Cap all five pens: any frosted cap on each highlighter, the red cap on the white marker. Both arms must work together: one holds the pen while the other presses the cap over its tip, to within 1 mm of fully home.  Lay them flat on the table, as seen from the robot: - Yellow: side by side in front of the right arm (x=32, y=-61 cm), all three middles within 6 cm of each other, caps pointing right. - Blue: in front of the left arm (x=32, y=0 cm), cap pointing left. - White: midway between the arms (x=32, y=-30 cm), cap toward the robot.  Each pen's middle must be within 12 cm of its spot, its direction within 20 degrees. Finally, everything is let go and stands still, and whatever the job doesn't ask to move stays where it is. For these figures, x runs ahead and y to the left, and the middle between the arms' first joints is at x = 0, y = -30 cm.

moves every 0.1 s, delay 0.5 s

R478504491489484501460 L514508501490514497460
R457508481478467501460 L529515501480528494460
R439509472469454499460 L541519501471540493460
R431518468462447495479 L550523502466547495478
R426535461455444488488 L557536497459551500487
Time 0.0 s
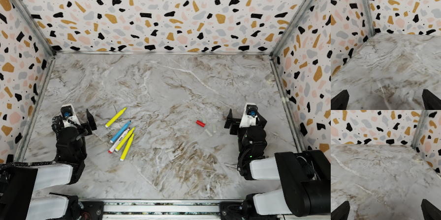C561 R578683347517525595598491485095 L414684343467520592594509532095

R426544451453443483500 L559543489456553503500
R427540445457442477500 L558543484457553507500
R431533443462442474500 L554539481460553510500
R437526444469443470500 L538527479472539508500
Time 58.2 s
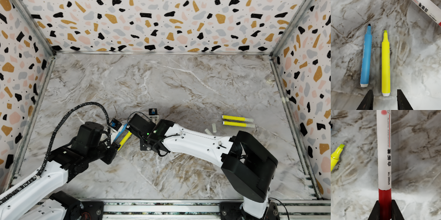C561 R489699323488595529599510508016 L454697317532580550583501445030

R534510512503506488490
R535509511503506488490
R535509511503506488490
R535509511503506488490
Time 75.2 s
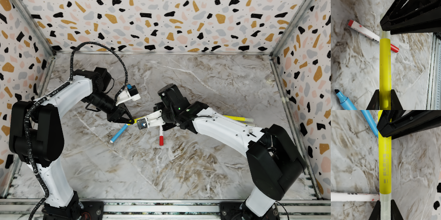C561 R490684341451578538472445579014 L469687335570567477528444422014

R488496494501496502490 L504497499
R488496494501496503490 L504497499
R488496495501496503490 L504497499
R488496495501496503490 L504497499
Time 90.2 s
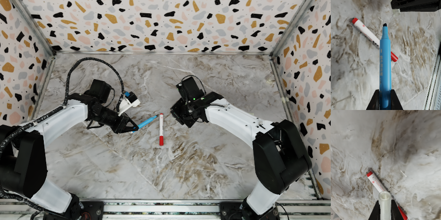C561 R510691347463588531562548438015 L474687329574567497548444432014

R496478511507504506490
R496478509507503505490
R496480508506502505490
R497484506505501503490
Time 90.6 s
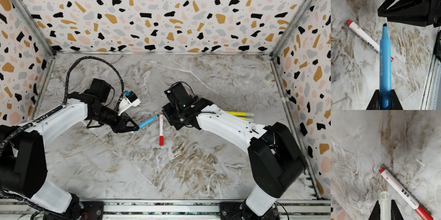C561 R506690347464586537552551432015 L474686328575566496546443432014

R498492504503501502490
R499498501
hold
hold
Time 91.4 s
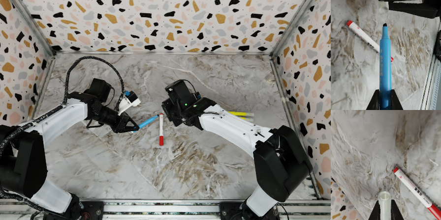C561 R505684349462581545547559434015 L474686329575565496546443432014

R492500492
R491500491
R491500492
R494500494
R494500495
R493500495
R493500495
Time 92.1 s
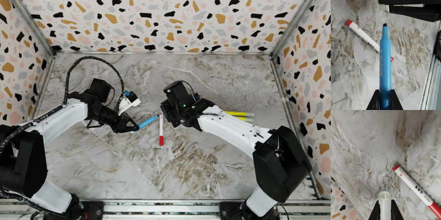C561 R503684348462581544547559434015 L474686329575566496546443432014

R494500496
R495500497
R496500497
R496500497
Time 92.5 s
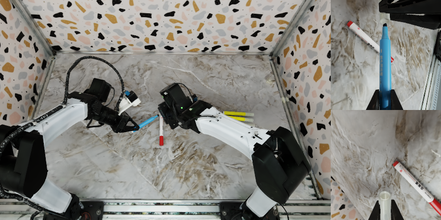C561 R501684347462581545547559434015 L474686329576565496546443432014

R495500497
R496500497
R496500498
R497500498
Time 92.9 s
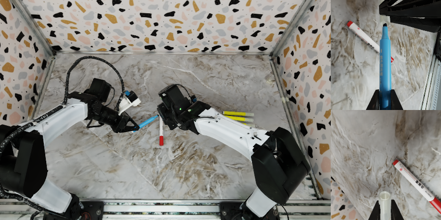C561 R501684346463581545547559434015 L474686329576565496546443432014

R497500498
R497500499
R497500499
R498500499
R498500499
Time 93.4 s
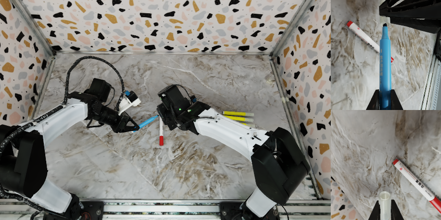C561 R500684346463581545547559434015 L474686329576565496546443432014

R498500500
hold
hold
hold
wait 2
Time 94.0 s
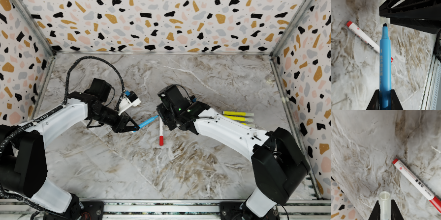C561 R500684346463581545547558434015 L474686329576565496546443432014

hold
R493501496
R488500492
R484500490
R486500491
R486499492
R488498493
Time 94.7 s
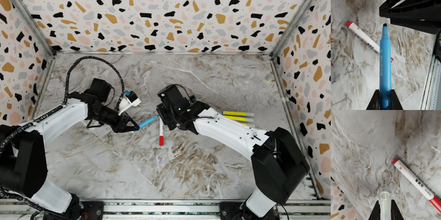C561 R500684345463581545547558434015 L474686329576565496546443432014

R491497495
R489497494
R487497492
R485498491
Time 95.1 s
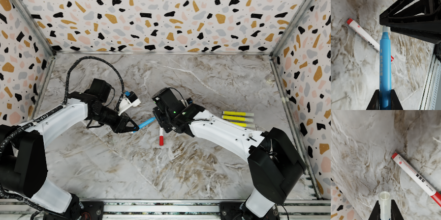C561 R496685343464582545547558433015 L474686328575566496547442433014

R483498490500497502490
R484498490500497503490
R484498490499496503490 L502499500
R484498490499496503490 L502499500
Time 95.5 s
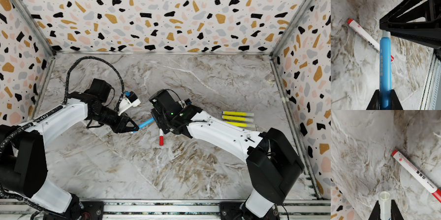C561 R496685342465582546547557433015 L474686328575566496547443433014

R484498490499496503490 L502499500
R485498490499496503490 L502499500
R484498490500496504490 L502499500
R487498492500496503490
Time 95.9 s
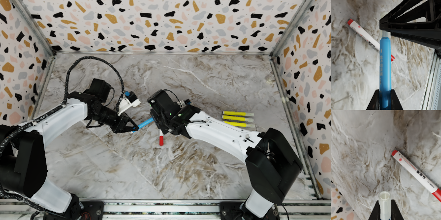C561 R496685342467582547546557432015 L474686329575566496546444431014

R487498493500496504490 L502499501
R487498493499496504490 L502498501
R487498493500496504490 L502498501
R487498493500496504490 L502498501
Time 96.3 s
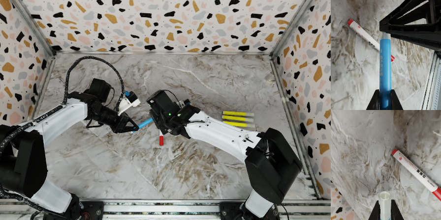C561 R495685342467582547547557432015 L474686328575566496546444432014

R487498493499496504490 L502498501
R487498493499496504490 L502498501
R487498493499496504490 L502498501
R487498493499496504490 L502498501
R487498493499496504490 L502498501
R495497498500496504519 L502498501
R502497503500496504519 L502498501
R511493504499496504516 L502498501
R531491512 L499500496
R554487513501501494500 L497501495499499501490
R569483511501500490500 L495501495500496501490
R586489502500495482500 L488503498502482504490
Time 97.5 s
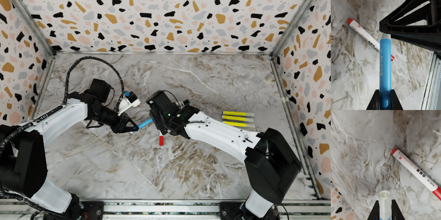C561 R493684341464582545547557433024 L474686329575566497547443432014

R595498495499491475500 L480501501505470506490
R601508487498486469500 L472498510509455510490
R604513483498483466500 L469496521512445513490
R604514480500481464500 L465499527510438515490
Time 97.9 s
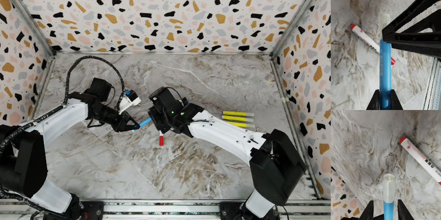C561 R496679342457580542548560436032 L475687330575566498548443433014

R605512478502479464500 L460500530508433516490
R604511478505478463500 L454501531506430516490
R604509479507477463500 L449501529505427517490
R603509480509476463500 L444501524503426518490
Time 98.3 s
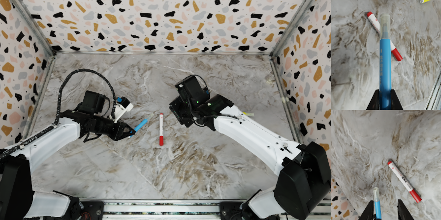C561 R515673343464584541561554442032 L470689325568571519568448448014

R601508481511475464500 L441500521501426519490
R599508481513473465500 L440498518498426519490
R595506483515472467500 L439497511496427519490
R565506488511477475500 L438498503493429519490
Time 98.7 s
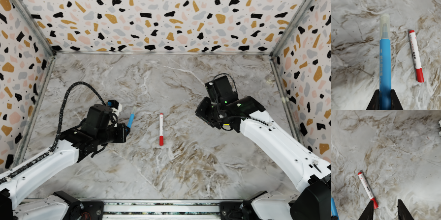C561 R539672339479589541583539460032 L464691329536578551593463491014

R534507493505483483500 L438499495489431518490
R512509496500489490500 L436500490488438517490
R510511494498496494500 L434500486487445515490
R512513492497500495500 L435501482489462514490
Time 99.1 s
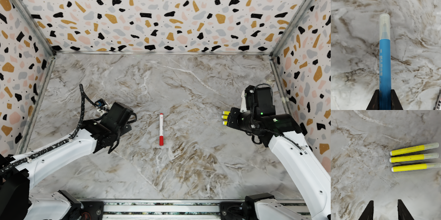C561 R571671334495585553598514486032 L455693338482583552577480560014

R513513492496502496500 L439502483490477512490
R511512492497503497500 L451506485492489511490
R510507495498504498500 L460511488493496510490
R507504496499503498500 L471517488493500510490
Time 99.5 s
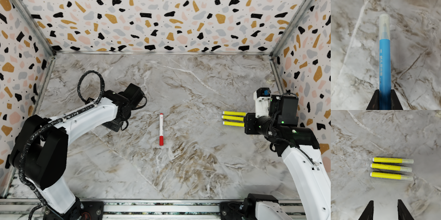C561 R576670334496581558600503502032 L444697344452585521527491596014

R504500498 L478518490494502509490
R503499499 L483516492494503509490
R502499499 L484512493494503509490
L484509493494503509490
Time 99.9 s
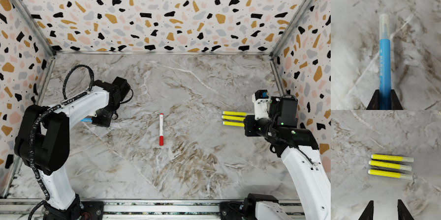C561 R577673332497583556600501503032 L431699343447585507505495600014

L484508491494503509490
L485507490494502508490
L486506489493502507490
L487505489493502507490
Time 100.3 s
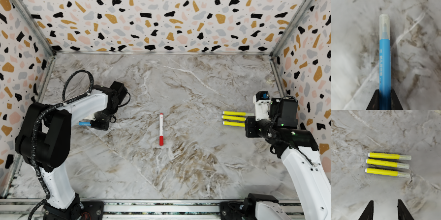C561 R578673332499583556600500502032 L430705343447585506505496600014

L487504488493502506490
L487504488493502506490
L488504488492502506490
L489503489493501505490
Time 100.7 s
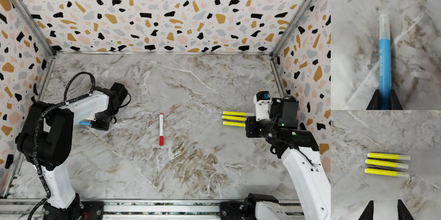C561 R579673332499583556600500502032 L429706343445583508505494600014

L491502490494501504490
L493501491495500503490
L496500492496500502490
L498499495
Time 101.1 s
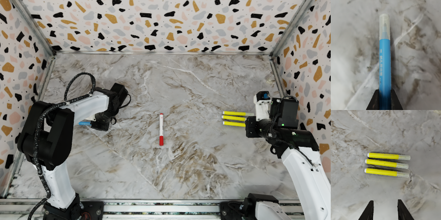C561 R579673332499583556600500502032 L428707343444582508507495600014

L500499497
hold
hold
L501499501
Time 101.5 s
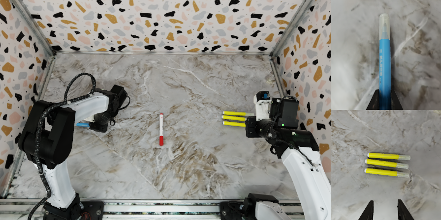C561 R579673332499583556600500502032 L426708342441581505508499600014

L501499501
L501499502
L501499502
L501499502
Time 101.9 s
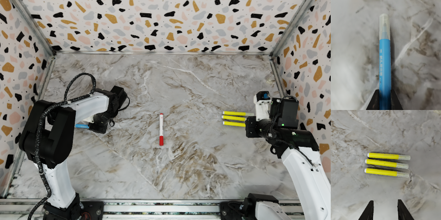C561 R579673332499583556600500502032 L425708340440580503508502600014

L501499502
L501499502
hold
L500499501501500499522
L500499501501500499522
L500494501501500500518
L501489501
L501477501
L500465502
L501454504
L500447503503499499500
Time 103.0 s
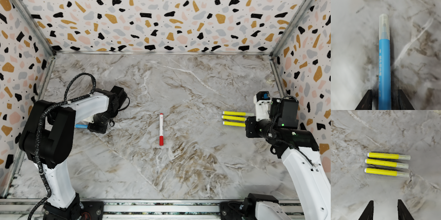C561 R579673332499583556600500502032 L425708340440580503508502600033

L500447501
L499450498
L499464496
L498477495
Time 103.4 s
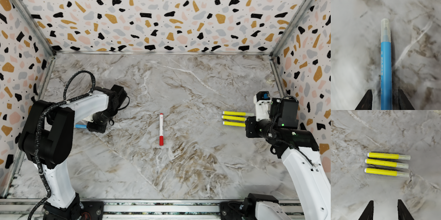C561 R579673332499583556600500502032 L425703340440580502508503600033

L498485496
L499488498
L500489500503500499500
L501489501504500499500
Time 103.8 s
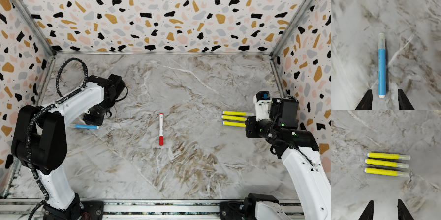C561 R579673332499583556600500502032 L426691342440580503507502600033

L501490502503500499500
L500493501
L500497501
hold
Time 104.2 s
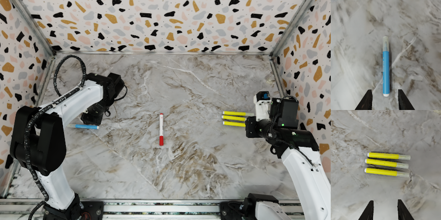C561 R579673332499583556600500502032 L425689340440580501507504600033

hold
hold
hold
hold
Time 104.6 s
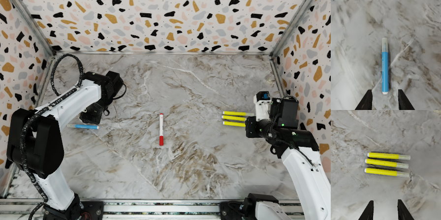C561 R579673332499583556600500502032 L425687341440580503507502600033

hold
hold
hold
hold
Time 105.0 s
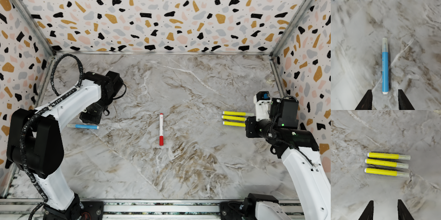C561 R579673332499583556600500502032 L425687341440580503507502600033

hold
hold
hold
hold
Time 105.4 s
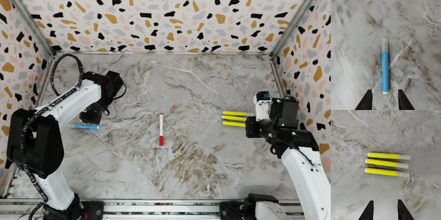C561 R579673332499583556600500502032 L425687341440580503507502600033

done
